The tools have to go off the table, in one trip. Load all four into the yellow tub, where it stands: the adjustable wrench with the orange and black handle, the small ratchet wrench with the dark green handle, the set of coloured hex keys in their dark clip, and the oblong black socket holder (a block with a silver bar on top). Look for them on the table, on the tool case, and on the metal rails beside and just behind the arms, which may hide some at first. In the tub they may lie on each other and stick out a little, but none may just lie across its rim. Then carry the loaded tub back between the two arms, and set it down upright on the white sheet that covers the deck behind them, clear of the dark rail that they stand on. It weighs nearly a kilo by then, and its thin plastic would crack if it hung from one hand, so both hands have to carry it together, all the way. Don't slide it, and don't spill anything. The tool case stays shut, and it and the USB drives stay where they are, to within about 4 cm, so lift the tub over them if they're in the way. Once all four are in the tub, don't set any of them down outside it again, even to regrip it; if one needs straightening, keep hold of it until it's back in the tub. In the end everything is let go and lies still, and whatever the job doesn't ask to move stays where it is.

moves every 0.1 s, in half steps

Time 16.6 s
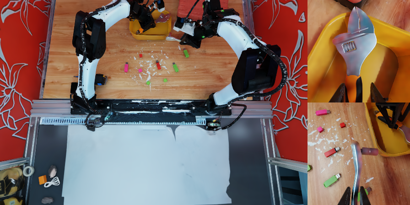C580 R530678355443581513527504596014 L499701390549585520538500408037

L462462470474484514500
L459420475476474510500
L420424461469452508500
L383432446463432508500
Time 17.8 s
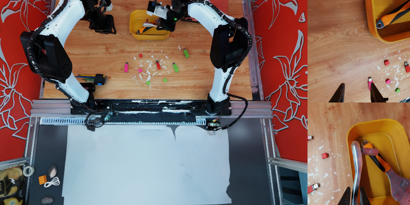C580 R500679378444582510523503597014 L447681364525596514596477484037

R407510571494502497490 L350498392457412516500
R426508558497502500490 L353498389457412516500
R466506531 L354496388460412516500
R493504513496506499490 L357494385462412518500
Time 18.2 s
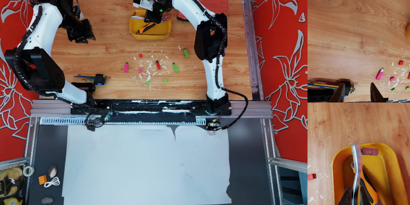C580 R487680387444582510521503598014 L423678353516598511594481530037

R507504502496506496490 L357494385464412518530
R507504502 L362494383464414518530
R504500504 L363496385466414516527
R503500506 L367496386467414515512
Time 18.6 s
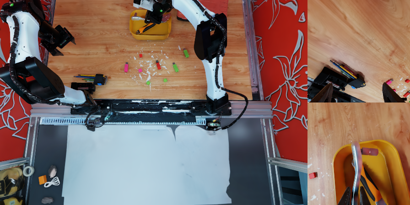C580 R488681386445583509523505597014 L399676341505600508571491570075

R497496508503500503490 L392498407474432511506
R494494508506496506490 L419498428482448507500
R493494507506496506490 L460500453486472503500
R494496506504496504490 L483498469487486501500
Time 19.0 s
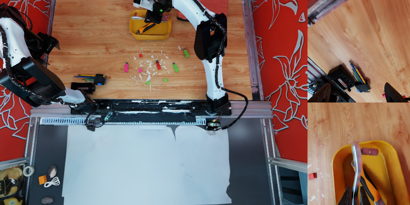C580 R488681387445583509523504597014 L386675333500600504551496586078

R494496506503498506490 L496498476487492501500
R496496504503498506490 L499498479487494501500
R496496504503496506490 L500498477489494500500
R496496504503496503490 L500498477489494500500
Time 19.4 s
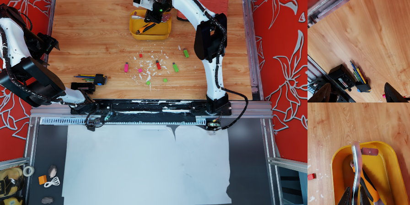C580 R487680387445583510523504597014 L385676332500600503550497587078

R496498501 L500498480490496501500
R496498501 L499498487493496501500
L499500493
hold
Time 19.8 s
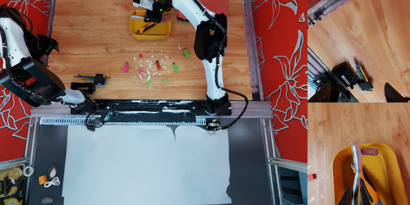C580 R487680387444582510522503598014 L385675330499600499548501588078

hold
hold
hold
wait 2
R504502507503516503490
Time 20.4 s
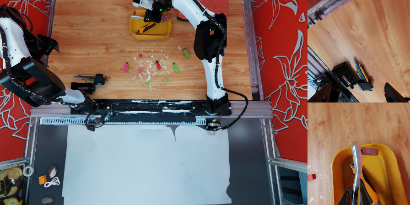C580 R487680387443582510521503598014 L385675330499600499548501588078

R507504516506532503490
R508510511504532501490
R508494509507528502490
R500490511515518504490
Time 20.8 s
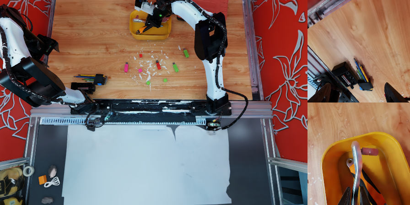C580 R488688388446583512531506595014 L385675330499600499548501588078

R497504508517510506490
R497530506513508504490
R499550504510506502490
R501544501506506500490
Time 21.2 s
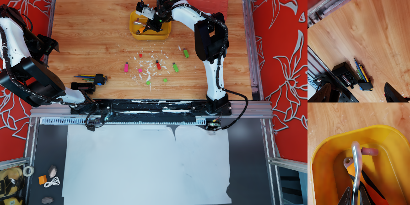C580 R488695388444581516533504594014 L385675330499600499548501588078

R503538497503506497490
R503524500503506497490
R503522497501506496490
R504518496499506496490
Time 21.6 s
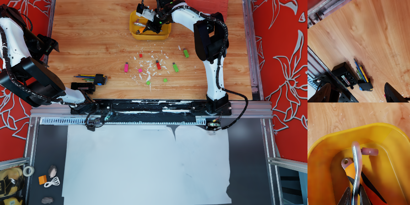C580 R488697388443580518533502594014 L385675330499600499548501588078

R506518494499506496490
R509514489496506493514
R510510485493506493512
R510506485493504493510
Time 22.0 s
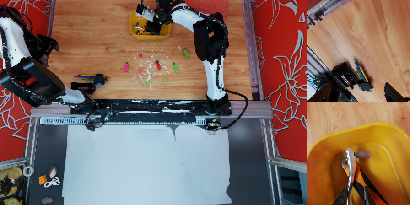C580 R488697388443580518533502594025 L385675330499600499548501588078

R512506486493504493500
R516494482492502489500
R522482476492498486500
R536468482503482475505
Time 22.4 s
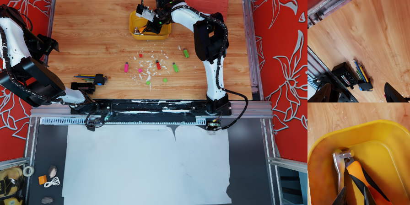C580 R488697387445582516533503594026 L385675330499600499548501588078

R548454492516464468505
R565454509527448459510
R579470515532438452507
R593492518530436448511
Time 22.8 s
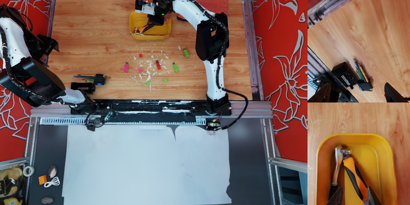C580 R491685390451585519508483598038 L385675330499600500548501588078

R600516517525434442508
R580524514516450454508
R558518514510464465500
R540516501503478477500
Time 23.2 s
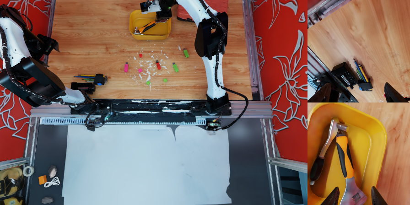C580 R498684394460589521482470594047 L385675330499600500548501588078

R531516495497488483500
R528520489493496487500
R527520490493500487500
R526520492492502489500
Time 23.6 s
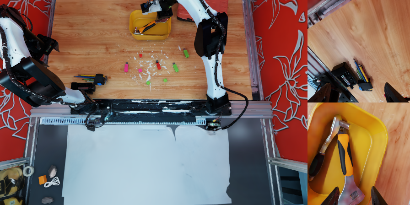C580 R499684394461590520477469592047 L385675330499600500548501588078

R526520492492502489500
R521518493494502491500
R516512493496502493500
R507506496
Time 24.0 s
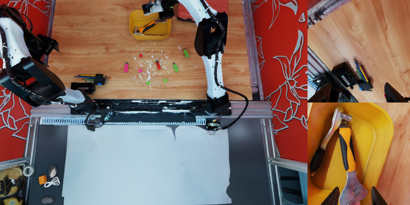C580 R502686394465592519477472593047 L385675330499600500548501588078

R503504494
R500504494
R497502497
hold
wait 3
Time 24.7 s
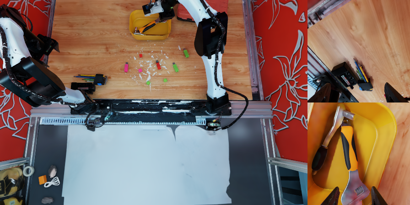C580 R502686394466592518477473593047 L385675330499600499548501588078

hold
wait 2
R490512510504504501500
R483528520508506500500
R473552521508508500500
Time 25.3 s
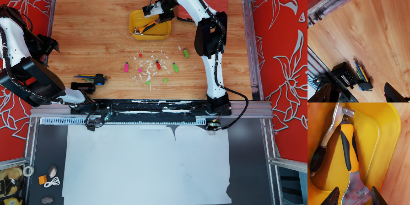C580 R502689394466592518477473594047 L385675330499600499548501588078

R462568518508506500500
R463568508504504499500
R472560502501502499500
R484530507
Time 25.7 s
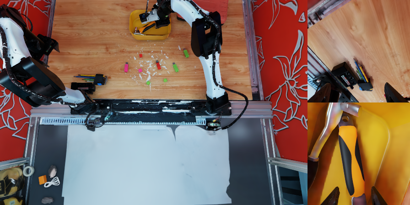C580 R498700394468593519477473593047 L385675330499600499548501588078

R491508511
R494500511
R494500508
R494502506500504500460
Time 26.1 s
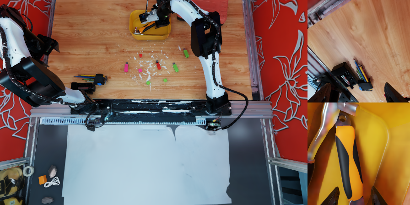C580 R498700394468592521477471593038 L385675330499600499548501588078

R496502504500504500460
R496502504499504501471
R497500500499502501472
R497500500499500501472
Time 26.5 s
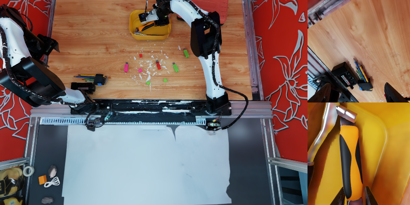C580 R497700395468592522479471593029 L385675330499600499548501588078

R494502497497500500490
R493502496
R487502490494500500490
R480502486493498498490
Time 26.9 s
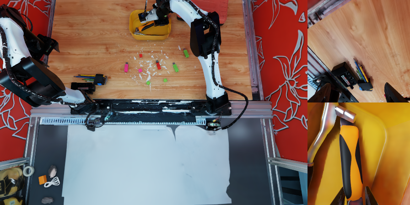C580 R497700395469593521479472594029 L385675330499600499548501588078

R475500488494496503490
R472498488496494507490
R470500493497492520490
R466502500497490531490
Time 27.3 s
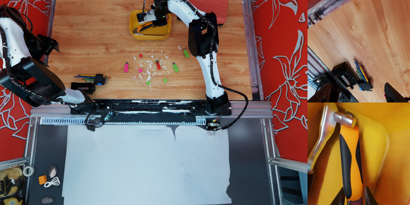C580 R494702394466592518480474595029 L385675330499600499548501588078

R473508501494490537490
R482510504494492540490
R493508507494494534490
R498504507497496525490
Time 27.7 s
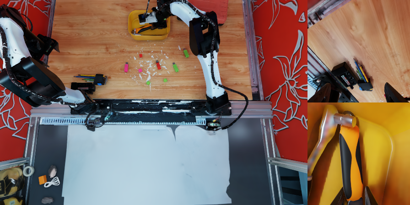C580 R493705394454588512482477596029 L385675330499600499548501588078

R498500507500496517490
R499498504501496513490
R499498504500496511490
R499498504501496510490
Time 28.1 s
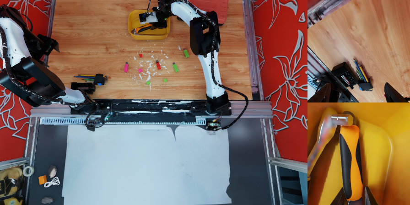C580 R493705394452587512482477596028 L385675330499600499548501588078

R500496500500496508514
R501492499498496507509
R501492496498496507508
R503496494
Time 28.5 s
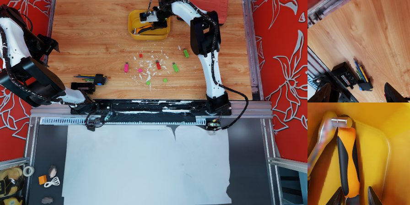C580 R493704394449585511483477596037 L385675330499600499548501588078

R507482485494498500500
R513466473492498497500
R516428471492498497500
R516386471
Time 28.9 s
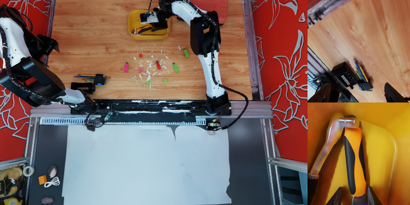C580 R494704392451587507482482597037 L385675330499600499548501588078

R510364487507498502500
R506358500517496503500
R504384504517496503500
R506416503514496503500
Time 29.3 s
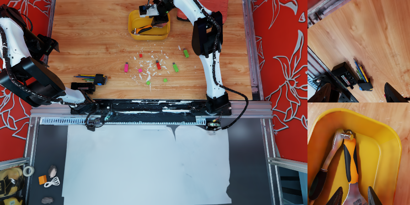C580 R493691392450586509482479596037 L385675330499600499548501588078

R507444496508496500500
R509454494508496500500
R509452497508496500500
R507452499510496502500
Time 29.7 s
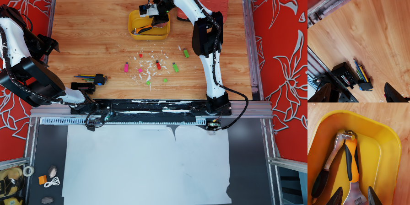C580 R494691392450586508481480596037 L385675330499600499548501588078

R506452500510498502500
R504458504510500502500
R504474504507500502500
R503498503
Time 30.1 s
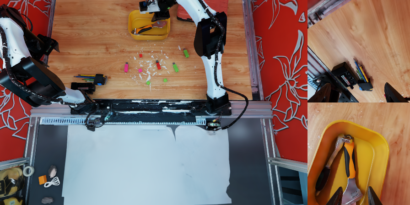C580 R494683391448585512481475595037 L385675330499600499548501588078

R503512503
R501514501
R500514500
R500514500
R501514499
R501514499
R500514497
R500514497
R500512497
R479510484496508501500
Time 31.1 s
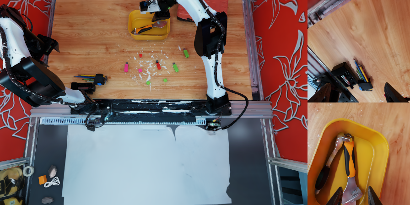C580 R494684391449585512481476595037 L385675330499600499548501588078

R458504471494514506500
R425496434490518507500
R392466404491520511500
R369440385493520515500
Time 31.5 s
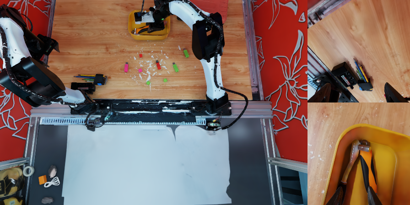C580 R486692380452587506487486598037 L385675330499600499548501588078

R364434381493520518500
R372446379488522517500
R379466375484524515500
R382470378483524514500
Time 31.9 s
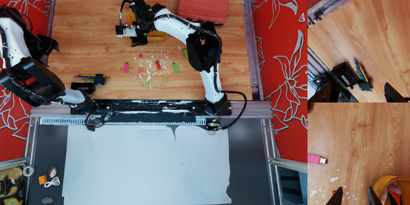C580 R467690358450586502493494600037 L385675330499600499548501588078

R381462381484524515500
R379454384483524517514
R381454381483526517514
R382456378483524517536
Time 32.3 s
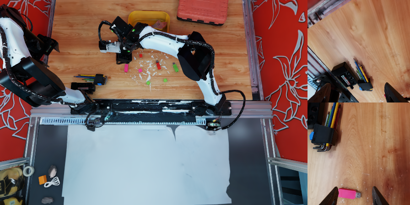C580 R450690337448585497500504600057 L385675330499600499548501588078

R379458378483522517529
R394464397486514514515
R408470417490508513500
R444486457493506507500
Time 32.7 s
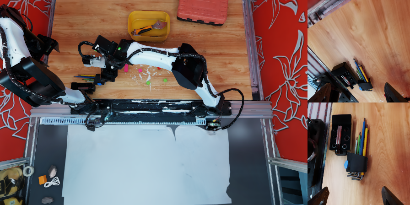C580 R435686318445583492501510599079 L385675330499600499548501588078

R469492485496506504500
R482490504499506504500
R483486505500506506500
R483486505501504507500
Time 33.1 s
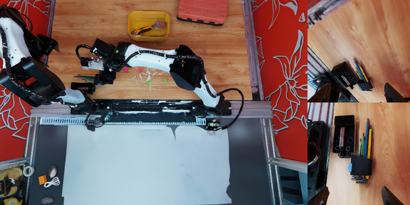C580 R434687316445583491503512599079 L385675330499600499548501588078

R483486505501504507500
R483486505501502507500
R486488505503502506500
R491494503
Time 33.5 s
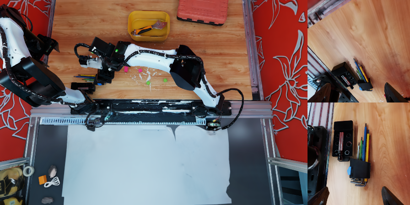C580 R433685317443582493504512599079 L385675330499600499548501588078

hold
hold
hold
hold
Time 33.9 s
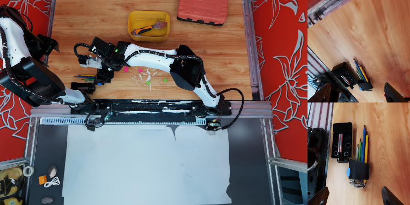C580 R432685318442581494505511599079 L385675330499600499548501588078

R501504499
R501504499
R501504499
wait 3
R493512504500500503500
R484524510501500507500
R472558508501502507500
R466588505500504503500
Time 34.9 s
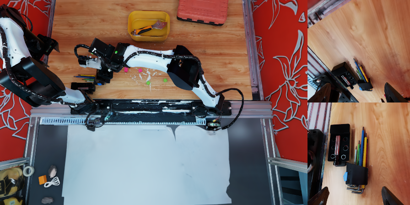C580 R430689319440580494505511599079 L385675330499600499548501588078

R465602501
R469598500500504497500
R476562490499500499500
R482532484500496500500
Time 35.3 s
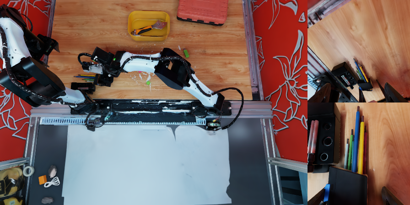C580 R427705320443582495507511599079 L385675330499600499548501588078

R486506486
R493504487
R495504489
R497504489
R497504489
R497504489
R497504489
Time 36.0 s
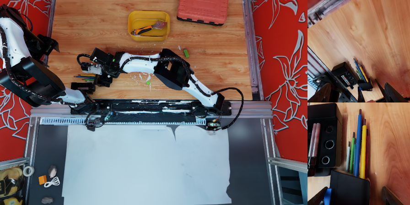C580 R426705319442581495506511599079 L385675330499600499548501588078

R497504491
R500504494
R501504496
R504504499
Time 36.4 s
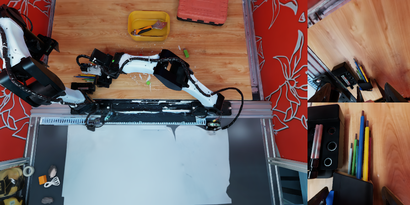C580 R425705318442581495506511599079 L385675330499600499548501588078

R504504499
R503504497
R503504497
R503504497
R504504499
R504504499
R503504497
R503504497
R503504497499500499460
R504504499499500499460
R503502500500500500460
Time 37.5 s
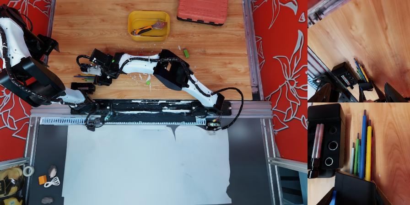C580 R425705318442581494505511599055 L385675330499600499548501588078

R501502501500500500460
R501502501500500500460
R501502501500500500460
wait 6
R517484497499500496490
R534468495497498491490
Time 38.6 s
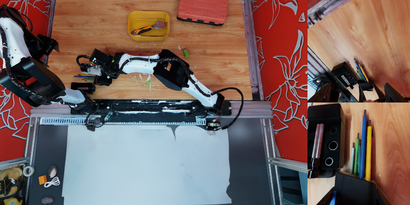C580 R425705318442581494505511599056 L385675330499600499548501588078

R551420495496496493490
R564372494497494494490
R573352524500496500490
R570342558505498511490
